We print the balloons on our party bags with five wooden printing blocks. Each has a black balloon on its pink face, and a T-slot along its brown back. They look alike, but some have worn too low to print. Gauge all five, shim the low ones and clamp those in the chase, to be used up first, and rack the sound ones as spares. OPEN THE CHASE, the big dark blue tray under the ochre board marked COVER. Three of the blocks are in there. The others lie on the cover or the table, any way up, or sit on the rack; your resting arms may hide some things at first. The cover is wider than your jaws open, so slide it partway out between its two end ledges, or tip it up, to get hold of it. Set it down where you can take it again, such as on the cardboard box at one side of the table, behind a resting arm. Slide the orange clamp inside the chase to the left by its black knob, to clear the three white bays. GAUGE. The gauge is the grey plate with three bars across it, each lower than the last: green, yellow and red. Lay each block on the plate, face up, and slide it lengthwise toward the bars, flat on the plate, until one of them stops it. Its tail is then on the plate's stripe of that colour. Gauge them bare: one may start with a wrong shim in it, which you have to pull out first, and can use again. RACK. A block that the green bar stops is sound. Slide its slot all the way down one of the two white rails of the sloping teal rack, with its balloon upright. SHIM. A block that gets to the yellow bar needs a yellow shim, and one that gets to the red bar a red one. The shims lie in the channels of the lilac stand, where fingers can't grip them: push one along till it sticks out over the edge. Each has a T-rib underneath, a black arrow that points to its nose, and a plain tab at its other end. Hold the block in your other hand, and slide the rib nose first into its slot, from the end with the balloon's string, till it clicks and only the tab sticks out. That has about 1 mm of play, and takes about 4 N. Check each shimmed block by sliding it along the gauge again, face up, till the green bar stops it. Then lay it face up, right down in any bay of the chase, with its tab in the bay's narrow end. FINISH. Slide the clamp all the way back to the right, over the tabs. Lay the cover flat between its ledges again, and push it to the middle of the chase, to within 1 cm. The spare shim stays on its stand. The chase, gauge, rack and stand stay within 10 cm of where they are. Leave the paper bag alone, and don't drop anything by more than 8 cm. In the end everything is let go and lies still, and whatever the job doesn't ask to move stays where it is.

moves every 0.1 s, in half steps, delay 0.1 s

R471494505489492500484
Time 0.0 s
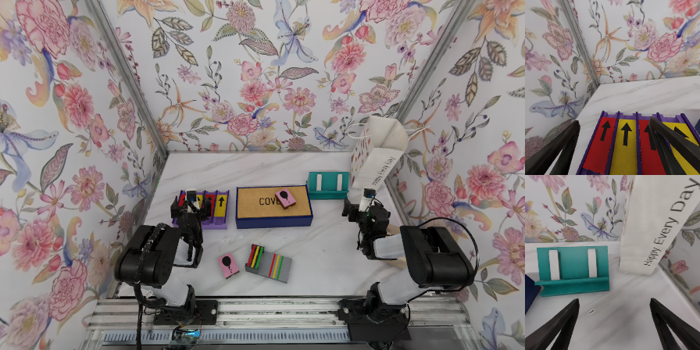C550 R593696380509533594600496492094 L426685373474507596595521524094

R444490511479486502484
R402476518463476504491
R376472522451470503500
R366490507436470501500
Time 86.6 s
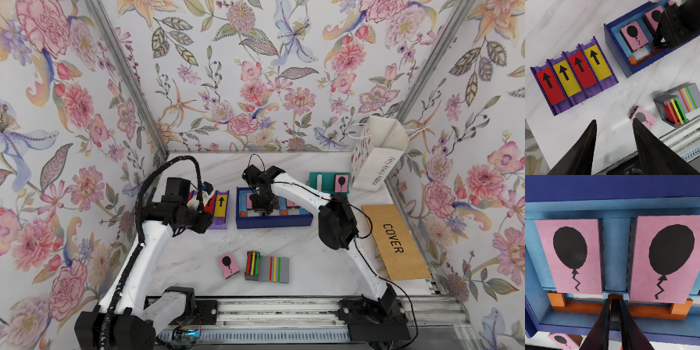C550 R496708370492599506599508506013 L446675345524587542589498454049

R492492503
R492492503
R492492503
R493492505
R493494505
R492494503
R492494503
R493494505
R493494505
R492494503
R493494505
R493494505
R493494505
R493494505
R493494505
R493494505
R500492503502500504516
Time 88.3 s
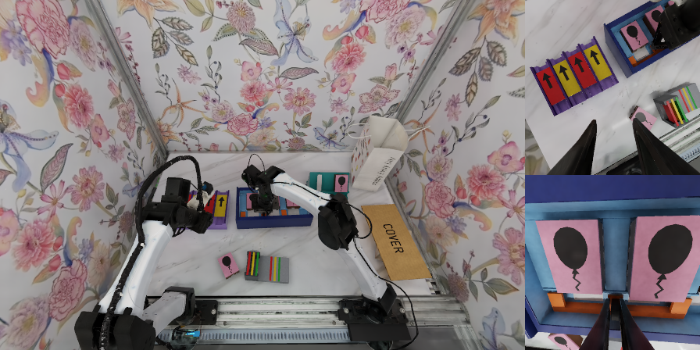C550 R496708370492599507600508505013 L446675345524587542589498454049

R507490504502500504516
R511476502500500500509
R521462498
R526436502500502494540
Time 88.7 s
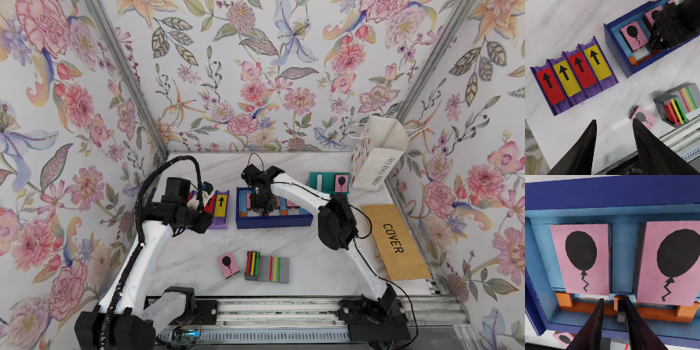C550 R494707371488599508599511506029 L446675345524587542589498454049

R531422502501502493540
R568448511503502479524
R614490515500504462500
R629518516497506453500
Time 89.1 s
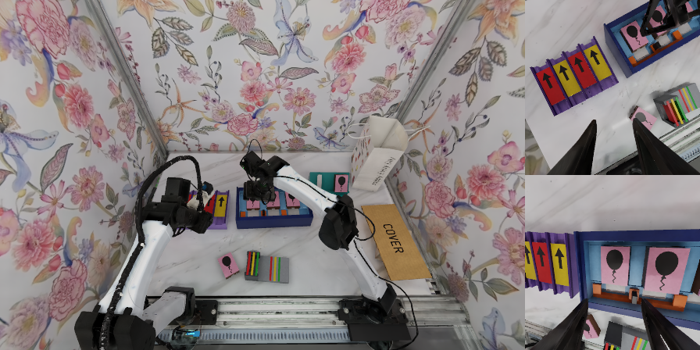C550 R489693376478596517597521508071 L446675345524587542589498454049

R628520520499506453500
R611518507497506459500
R592518489493502463500
R577516481490502466500
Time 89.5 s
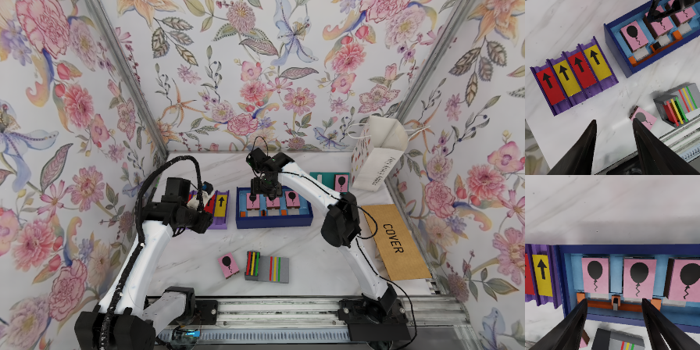C550 R497693381486597521599513506072 L446675345524587542589498454049

R573516480490502469500
R571516479489502471500
R571516479489502471500
R561514478489502474500
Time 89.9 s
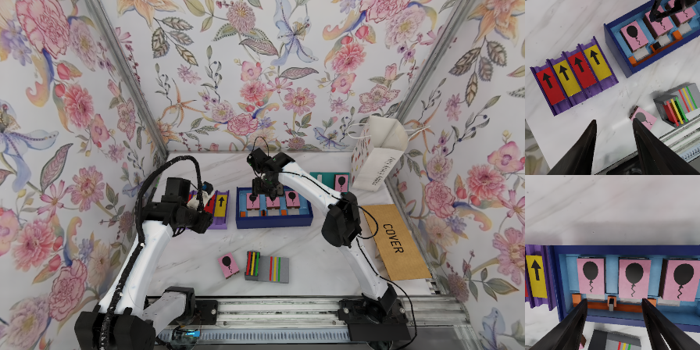C550 R499693381489597521599510507072 L446675345524587542589498454049

R550512481489502479500
R538508483491502486500
R525506485493502490500
R511502488496500496500
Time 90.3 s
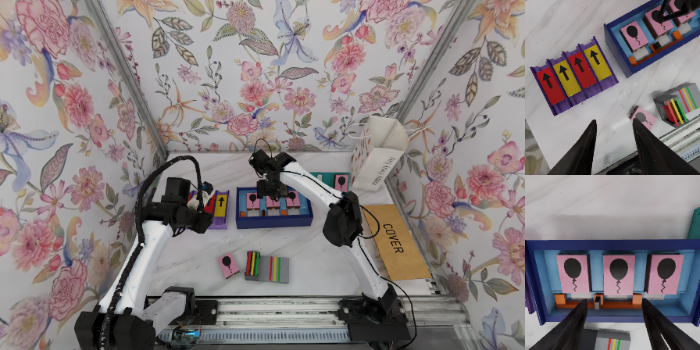C550 R505695380497598518600502506072 L446675345524587542589498454049

R501500496
hold
R496500499
R494500500
R494500500
R494500500
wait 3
R497520503
R499540504
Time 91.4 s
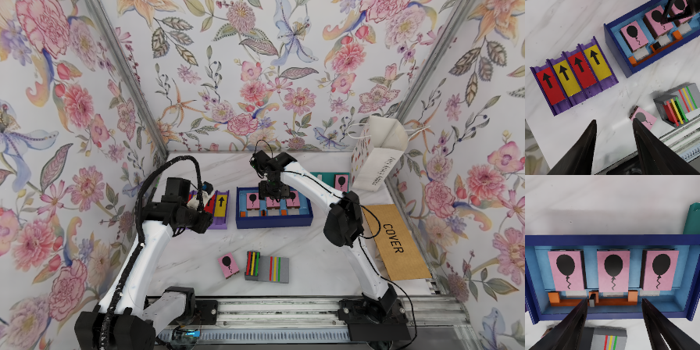C550 R507695379499599517600500506072 L446675345524587542589498454049

R498560509
R495566514
R490552520506500505500
R490544523506500505500
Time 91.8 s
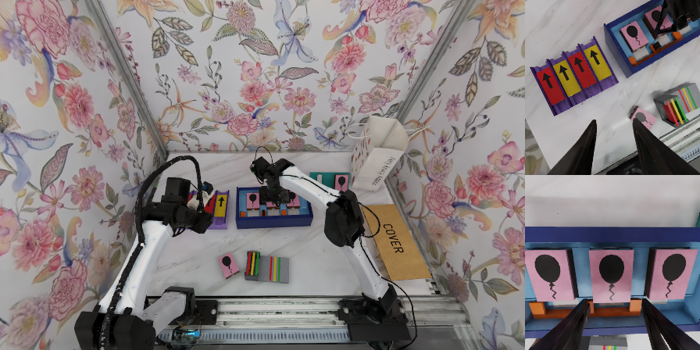C550 R507704378501599515600498506072 L446675345524587542589498454049

R491526519506500505500
R494516516
R496514510
R499510507
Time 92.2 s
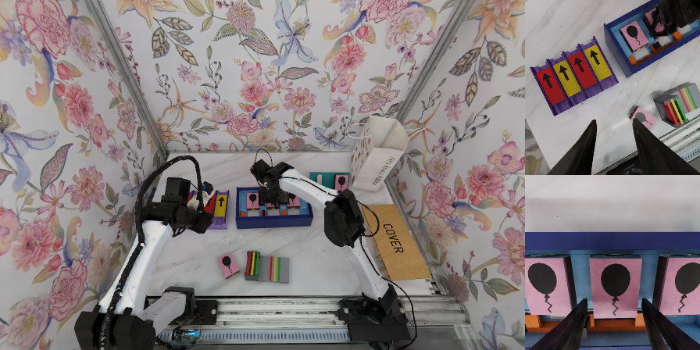C550 R506707379499598517600500506072 L446675345524587542589498454049

R500510506
R502510504
R502510504
R501508501
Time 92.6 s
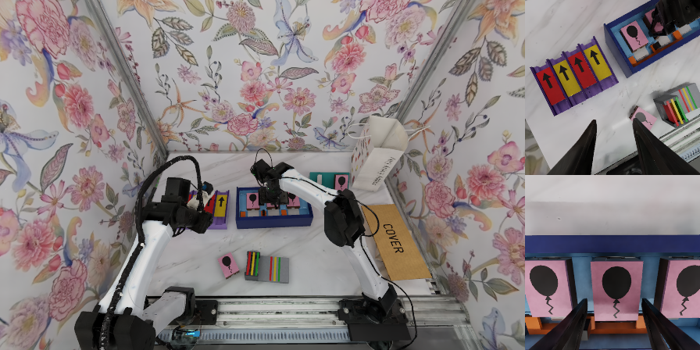C550 R506707380498598518600501506072 L446675345524587542589498454049

R500506500
R500506500
R501506499
R501506499
R501506499
R500506497
R501506499
R501506499
R500506500
R500504500
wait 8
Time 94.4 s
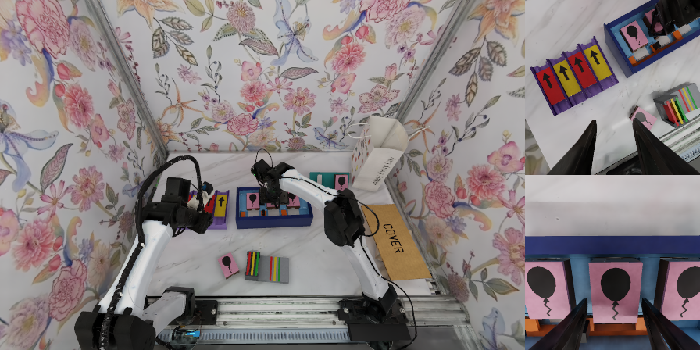C550 R506708380498598518600501506072 L446675345524587542589498454049

hold
hold
hold
hold
R499498501500500500468
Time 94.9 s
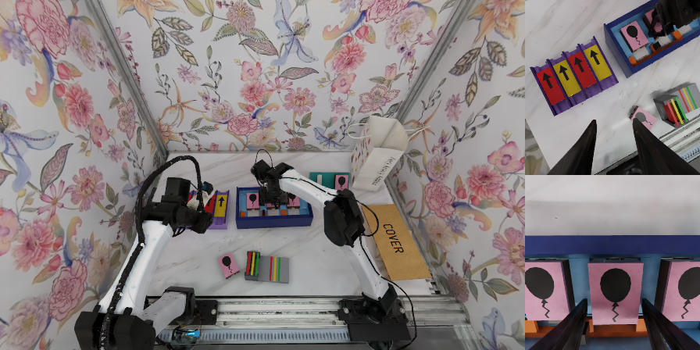C550 R506708380499598518600500506072 L446675345524587542589498454049

R499498501500500500468
R499498501500500500482
R499498501500500500487
R499498501500500500487
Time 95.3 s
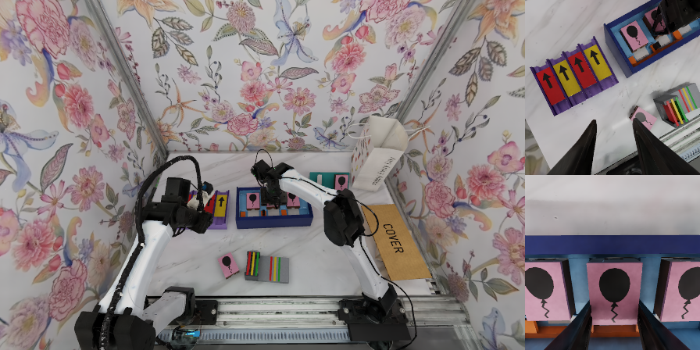C550 R506708380499598517600500506054 L446675345524587542589498454049

R499498499500500500487
hold
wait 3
R500482500
R500466500
